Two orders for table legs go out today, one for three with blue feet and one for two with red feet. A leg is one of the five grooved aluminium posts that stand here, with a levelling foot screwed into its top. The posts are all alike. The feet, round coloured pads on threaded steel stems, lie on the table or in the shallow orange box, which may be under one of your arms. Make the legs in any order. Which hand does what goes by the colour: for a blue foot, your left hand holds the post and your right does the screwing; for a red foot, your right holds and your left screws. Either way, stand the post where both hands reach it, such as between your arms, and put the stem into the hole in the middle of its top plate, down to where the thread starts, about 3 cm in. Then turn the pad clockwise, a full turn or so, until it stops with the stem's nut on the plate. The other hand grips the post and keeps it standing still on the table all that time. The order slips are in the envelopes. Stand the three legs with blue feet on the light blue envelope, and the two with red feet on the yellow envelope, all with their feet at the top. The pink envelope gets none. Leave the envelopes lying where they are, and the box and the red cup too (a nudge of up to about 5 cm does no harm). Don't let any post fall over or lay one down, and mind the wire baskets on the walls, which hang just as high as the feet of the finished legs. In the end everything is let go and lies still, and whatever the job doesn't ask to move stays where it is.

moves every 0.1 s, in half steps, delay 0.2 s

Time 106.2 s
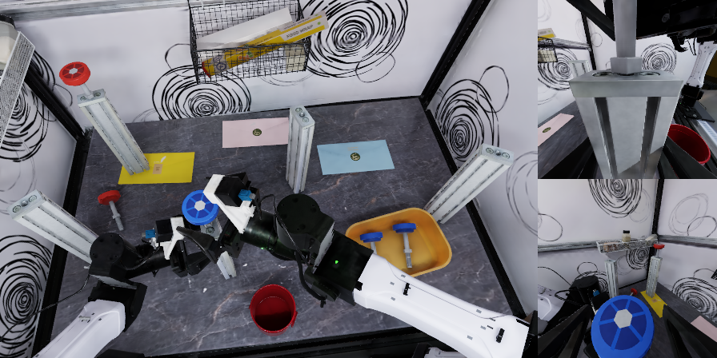C560 R470623307406503533533501594091 L477657308594498534534501406061

R503476466506432508500 L500506503
R507474465508432509500 L500506503
R510474465508432509500 L500506503
R509478474508438509500 L500506503
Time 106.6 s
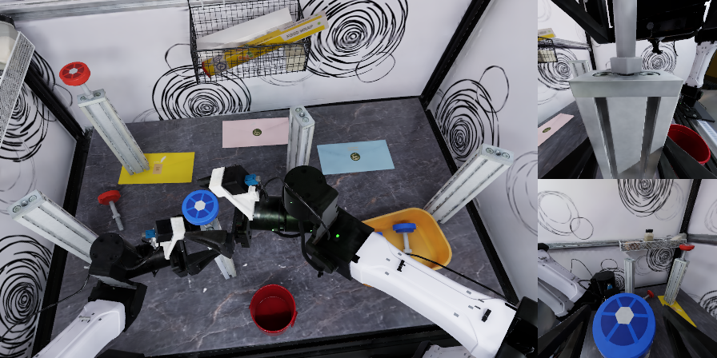C560 R470624306400503505505503600091 L477657308594498534534501406061

R507482481506444508500 L500506503
R508484488505450506500 L500506503
R511486488507464505500 L500506503
R514486486505476503500 L500506503
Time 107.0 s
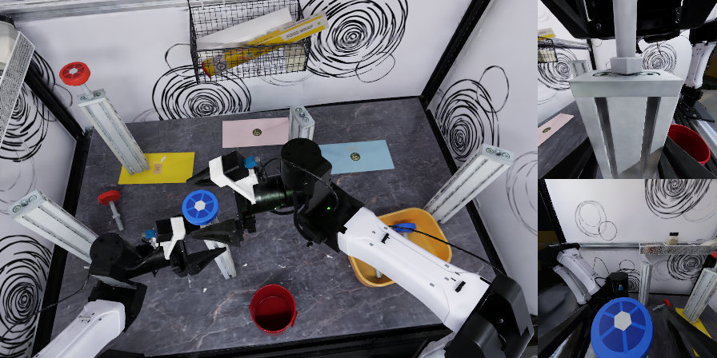C560 R469623306403501478478502597091 L477657308594498534534501406061

R514490486504486505500 L500506503
R512490490503492503500 L500506503
R510492497 L500506503
R509494498 L500506503
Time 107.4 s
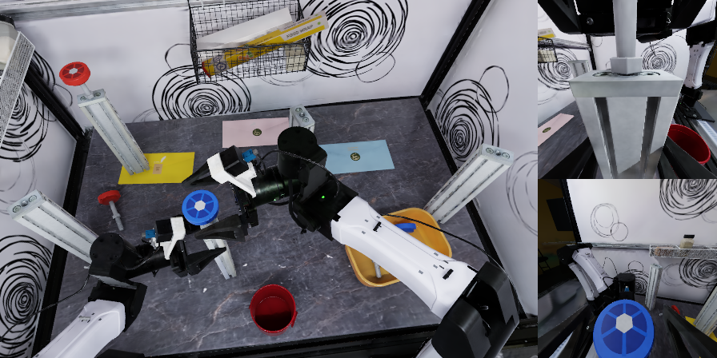C560 R470622305406500467467501594091 L477657308594498534534501406061

R507494499 L500506503
R506494500 L500506503
R504494499 L500506503
R503496500 L500506503
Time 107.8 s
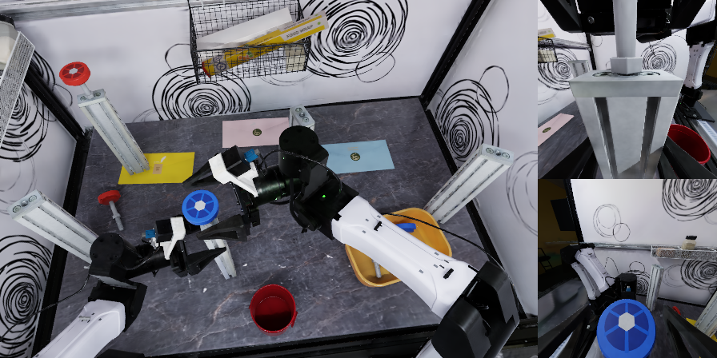C560 R470621304406500465465500594091 L477657308594498534534501406061

L500506503
L500506503
R502498499500500500460 L500506503
R502498499500500500460 L500506503
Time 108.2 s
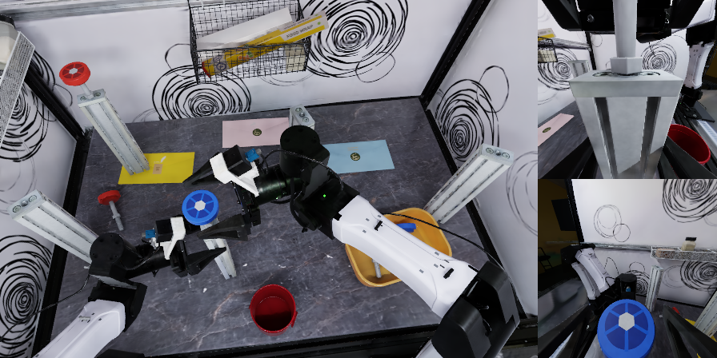C560 R470621304406499465465499594091 L477657308594498534534501406061

R502498499500500500465 L500506503
R502498496500500500481 L500506503
R502500499500500500482 L500506503
R502498499500500500482 L500506503
